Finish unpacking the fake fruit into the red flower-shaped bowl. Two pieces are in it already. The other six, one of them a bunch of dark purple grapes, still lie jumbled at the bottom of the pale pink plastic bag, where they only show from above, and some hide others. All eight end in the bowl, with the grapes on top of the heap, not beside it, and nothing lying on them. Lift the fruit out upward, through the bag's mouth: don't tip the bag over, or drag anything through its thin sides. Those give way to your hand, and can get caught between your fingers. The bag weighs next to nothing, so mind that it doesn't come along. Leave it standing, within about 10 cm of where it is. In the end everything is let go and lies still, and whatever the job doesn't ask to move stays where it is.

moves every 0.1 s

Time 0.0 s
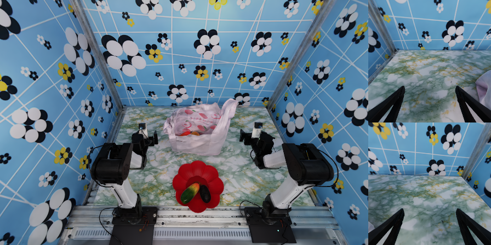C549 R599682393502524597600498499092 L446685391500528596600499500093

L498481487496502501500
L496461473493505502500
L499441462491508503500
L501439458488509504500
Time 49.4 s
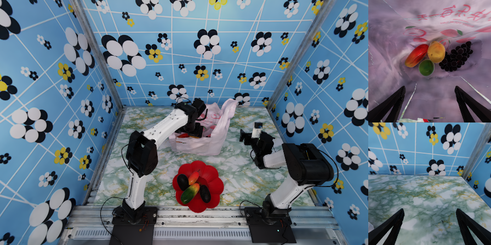C549 R599682393502524597600498499092 L508672377503596526598502479091

L494526503494495503500
L495525499495497502500
L496521496496498501500
L496519495496498500500
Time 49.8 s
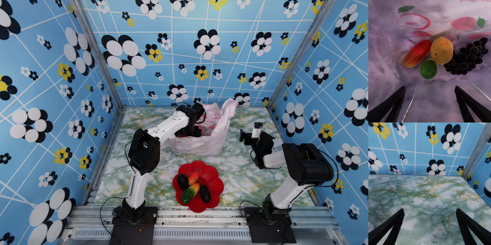C549 R599682393502524597600498499092 L506681376500598521598504481091

L496515496497498500500
L498510498
L498509498498499500500
L498508498
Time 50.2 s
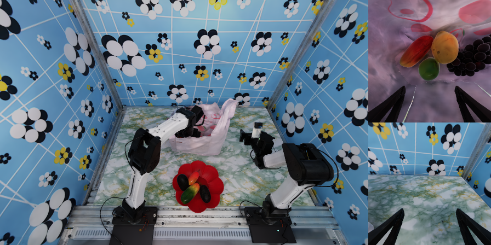C549 R599682393502524597600498499092 L505684375500598519598504481091

L498508498498499500500
L497510497
L497508497
L498505497
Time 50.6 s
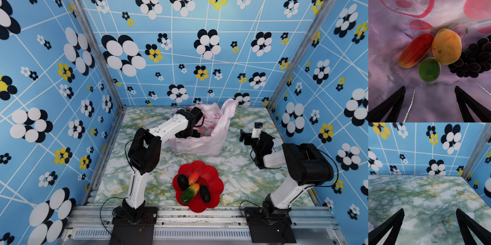C549 R599682393502524597600498499092 L505687375499598518598504482091

L498502498
hold
L499500499
L498500498
L498500498
L498500498
L498500498
L499500498
L499500498
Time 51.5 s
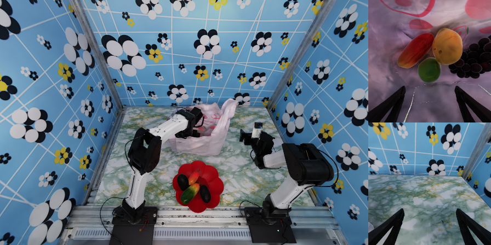C549 R599682393502524597600498499092 L505687375500598518598504482091

L499500498
hold
hold
hold
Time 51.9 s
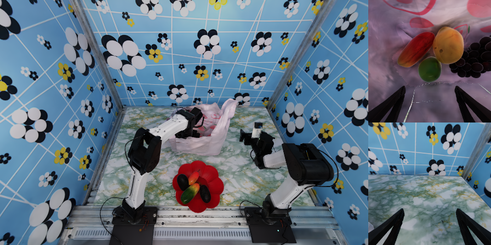C549 R599682393502524597600498499092 L504688375499598517598504482091

hold
L499514503499501499500
L499526505498502499500
L499533507498502498500
L502526509499503498500
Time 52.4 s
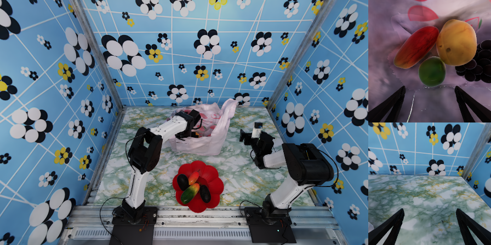C549 R599682393502524597600498499092 L502694374499599514599503483091

L505524509501503498500
L506520510502503498500
L505520509502503499500
L504520508
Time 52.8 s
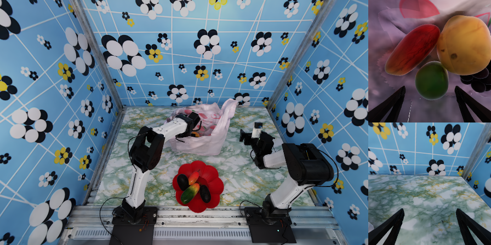C549 R599682393502524597600498499092 L503699375500599514598502482091

L504518508
L503516507
L503515507
L502515506
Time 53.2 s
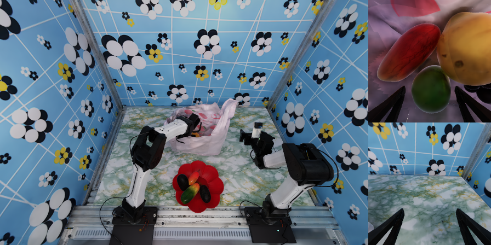C549 R599682393502524597600498499092 L503702376501599514598502482091

L502515506
L502513506
L502510505
L502508504
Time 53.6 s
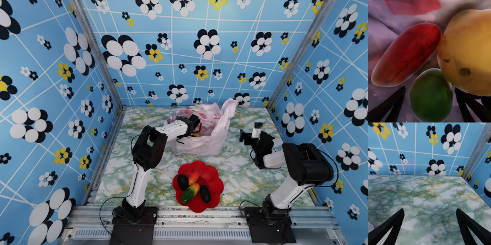C549 R599682393502524597600498499092 L504704377501599515598502482091

L501507504500502500493
L501507503500502500493
L501507503500502500486
L501506503500502500486
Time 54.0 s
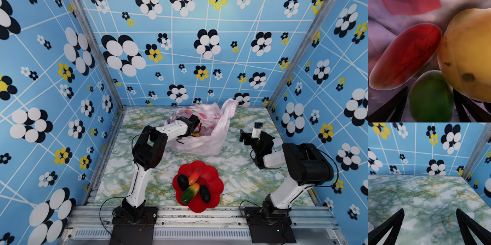C549 R599682393502524597600498499092 L504705377501599515598502481077

L501503502500501500486
L501501501501501500486
L501499501501500500486
L500499501501500500486
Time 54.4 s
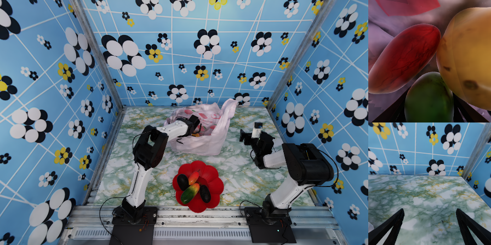C549 R599682393502524597600498499092 L504706378501599515598502480063

L500499500500500500486
L500499500500500500486
L500499500500500500493
L500499500500500500493
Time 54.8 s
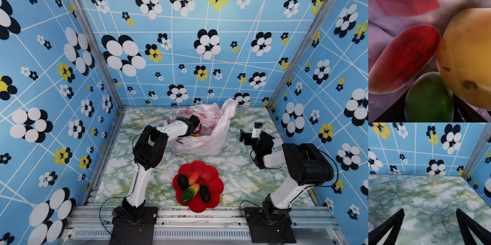C549 R599682393502524597600498499092 L504706378501599515598502480062

L500499500500500500493
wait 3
L500488499
L500477498
L500456497
L501436497502502499490
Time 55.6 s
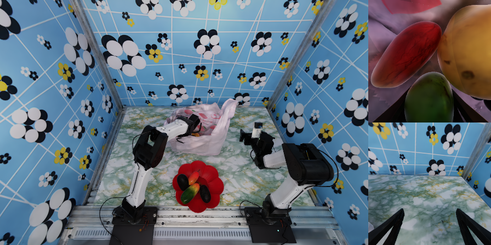C549 R599682393502524597600498499092 L503703377500599513598503480062

L504419497504507497490
L504410495505512497490
L505414494506518496490
L504423493507522497490
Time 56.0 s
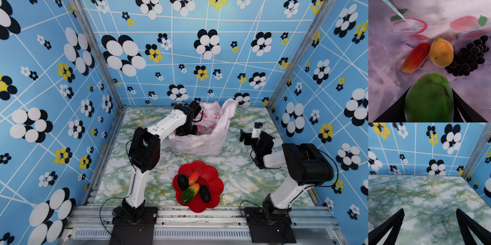C549 R599682393502524597600498499092 L506679379505598519595501470062

L505429491510522497490
L508429492513521496490
L513422491516515492490
L518415488518511488490
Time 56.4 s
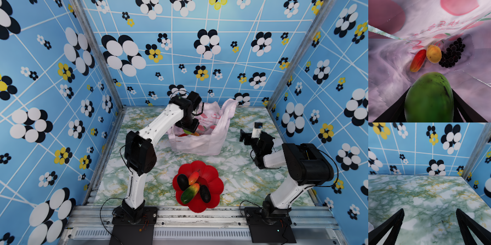C549 R599682393502524597600498499092 L508661379513595529589502454062

L521415478513505484490
L521418470506500482490
L515442475502499486490
L507467481499498491490
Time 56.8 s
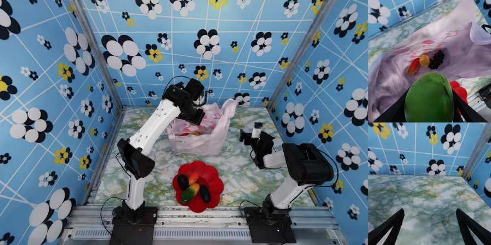C549 R599682393502524597600498499092 L514639374527588538587494451062

L500492487497498497490
L500496491497498498490
L501494494
L502493495
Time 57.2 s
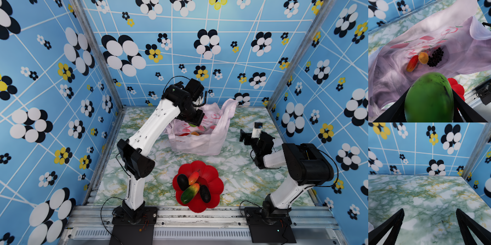C549 R599682393502524597600498499092 L513640372527590535588492453062

L503493497
L503493498
L502493499
L501493499
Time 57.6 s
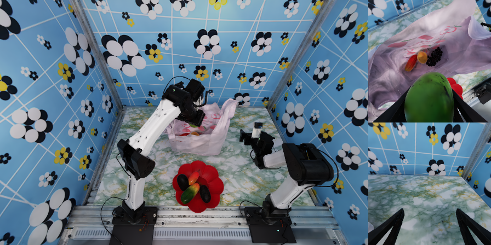C549 R599682393502524597600498499092 L514640371527590534588491453062

L500493500
L500493500
L500494500
L500496500
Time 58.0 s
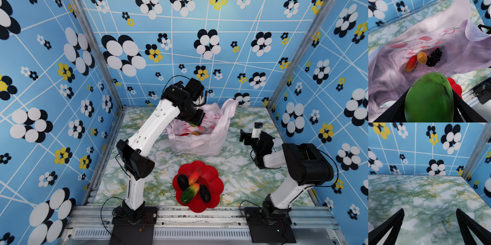C549 R599682393502524597600498499092 L514638371528589535588490453062

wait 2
L500502502
L500502502
L501502502
L500502502
L500502501
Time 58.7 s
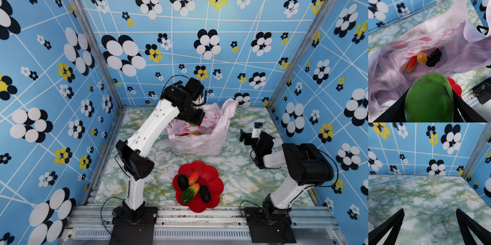C549 R599682393502524597600498499092 L514638371529589536588490453062

L500502501
L500502501
L500502501
L504507487499506503490
L508511473499512506490
L509512469499513507490
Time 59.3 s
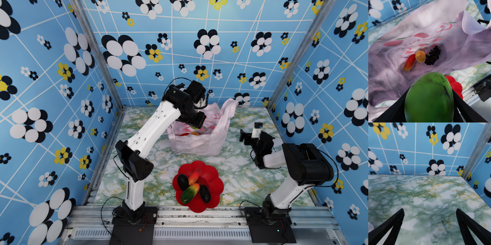C549 R599682393502524597600498499092 L516640367528590532585492448062

L509511466499516507490
L508512467499516508490
L504512472499514508490
L506518471498514509490
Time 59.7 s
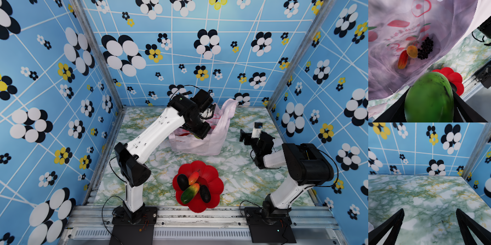C549 R599682393502524597600498499092 L520644357528593526576495436062

L504523470497515510490
L502522473497513510490
L502525474496513510490
L502528475496512511490
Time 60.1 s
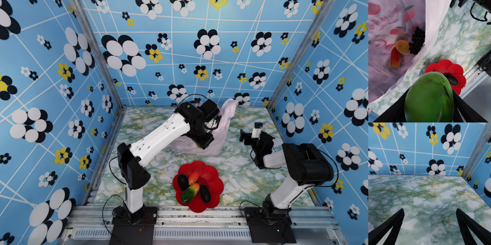C549 R599682393502524597600498499092 L522651348522596518567498426062

L501528477495511511490
L501532477494510512490
L502536478493510513490
L500541479492509514490
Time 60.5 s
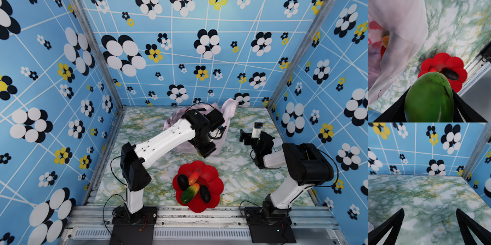C549 R599682393502524597600498499092 L524658341517598512559500419062

L501547479490508516490
L500550479489507517490
L500547481490506516490
L498548479489506516490
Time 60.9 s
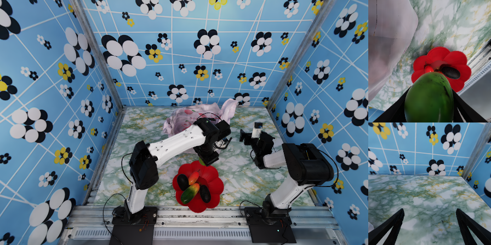C549 R599682393502524597600498499092 L526670335505600503553500415062

L497549479489505516490
L497546480490504515490
L496547481491503514490
L495544483491502512490
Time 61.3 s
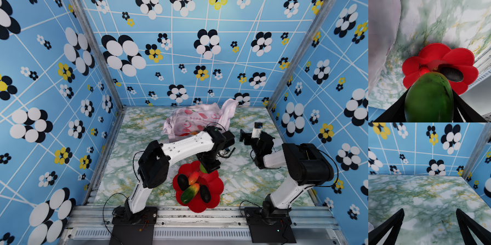C549 R599682393502524597600498499092 L528682331495600497549500413062

L495540485492501511490
L494530489494501509490
L493527490495500508490
L492525491495500507490
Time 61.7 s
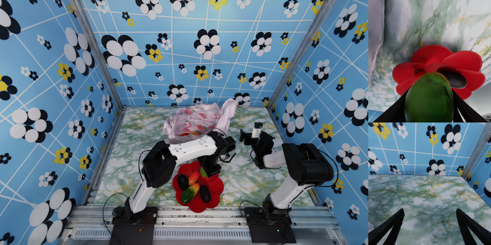C549 R599682393502524597600498499092 L529689330492600495548499412062

L492526491495500507490
L492526491495500507490
L491523491495500507490
L491521491495500507490
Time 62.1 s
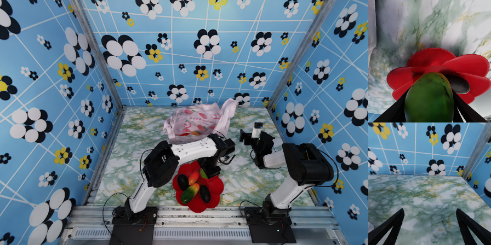C549 R599682393502524597600498499092 L529693329492599494548499412062

L491521491495500507490
L491522491495500507490
L490522491495500508490
L490519491496500507514
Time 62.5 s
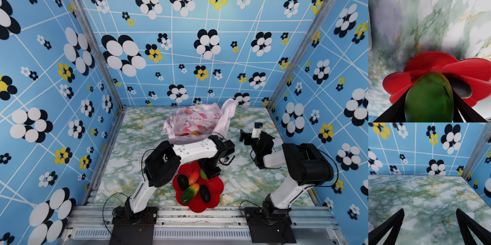C549 R599682393502524597600498499092 L529696329492599494548498412063

L489515491496500507514
L489513491496499507511
L489511492496499507500
L489511492496499507500
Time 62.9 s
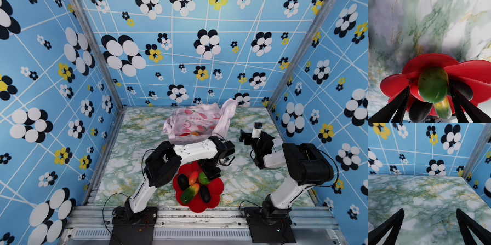C549 R599682393502524597600498499092 L530697329492599494548498412075

L489511492496499507500
L489510492496500507500
L490507493496500506500
L493503495497500504500
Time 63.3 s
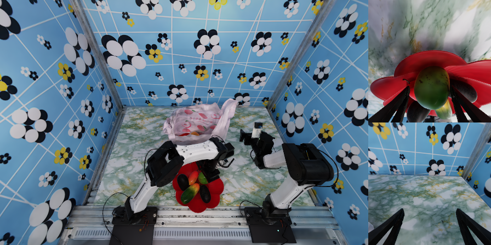C549 R599682393502524597600498499092 L528699328487599491548498412075

L496500497
L498499499
hold
hold
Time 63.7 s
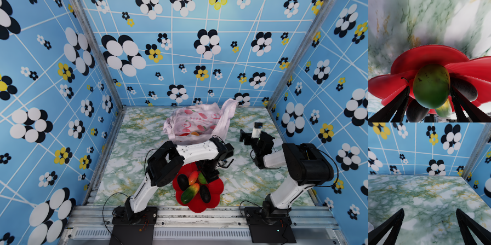C549 R599682393502524597600498499092 L527699327485598489548498413075

hold
hold
L502487502
L503475504501500498500
L503454509503500494500
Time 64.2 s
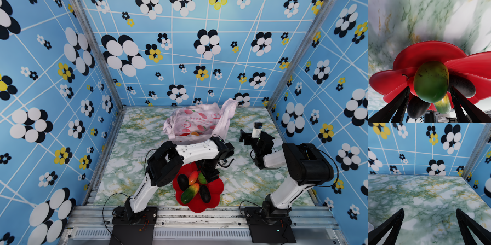C549 R599682393502524597600498499092 L527697327485598489548498413075

L503438514505500490500
L498423518508501485500
L493412523511501480500
L493431518509501483500
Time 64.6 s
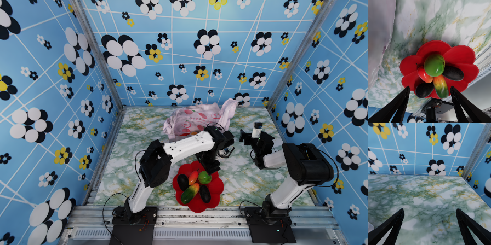C549 R599682393502524597600498499092 L526678332497600495549497413075

L492435520511502483500
L493437522512503483500
L491431532516503481500
L489421540520502479500
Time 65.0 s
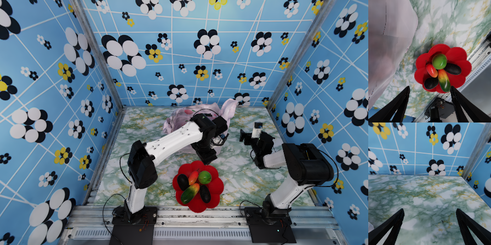C549 R599682393502524597600498499092 L523663339510599504549498413075

L487424548524502481500
L486434552526501486500
L488453553525500491500
L491465555524498494500
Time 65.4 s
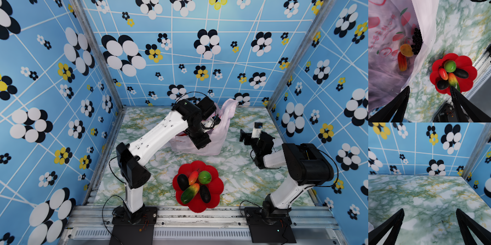C549 R599682393502524597600498499092 L518649352520596521551508415075

L493470553523497495500
L495474556522496496500
L497480558520495498500
L498486559518494499500
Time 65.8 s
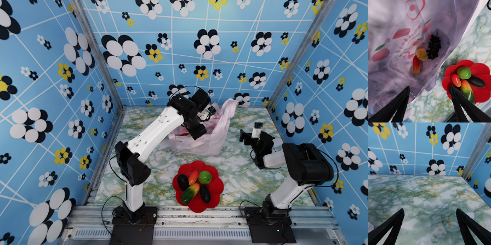C549 R599682393502524597600498499092 L514646365519592534555519419075

L495498556514495503500
L491506551510496506500
L489508546508497507500
L489514539506502508500
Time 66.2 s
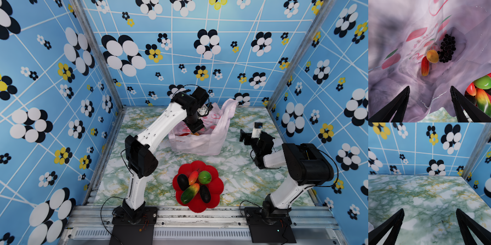C549 R599682393502524597600498499092 L511653378509592537557525422075

L487519532503508509500
L489518526503511508500
L490524524502511507500
L492531522501511506500
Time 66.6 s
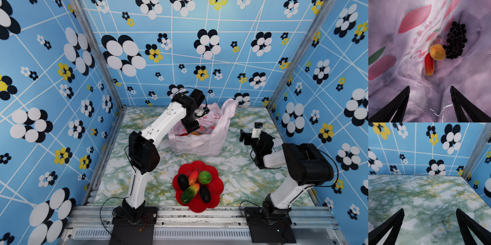C549 R599682393502524597600498499092 L506661382503595532548527417075

L494534522501511504500
L494536522501507502500
L494535520501502499500
L496532519502499498500
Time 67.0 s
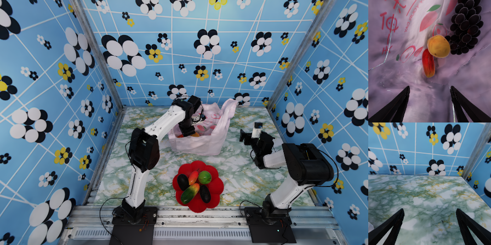C549 R599682393502524597600498499092 L501675384498597526543524413075

L500521518503499497500
L501517517504498496500
L501514515504497495500
L499514513504496496500
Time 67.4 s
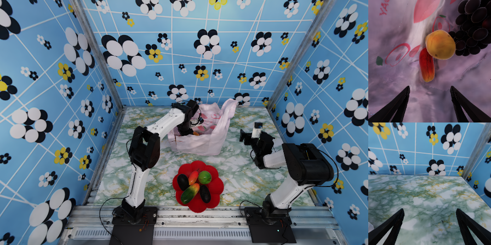C549 R599682393502524597600498499092 L500683385498597523545522413075

L499511513504495496500
L501508514504495496500
L501506514504495496500
L501507513504495496500
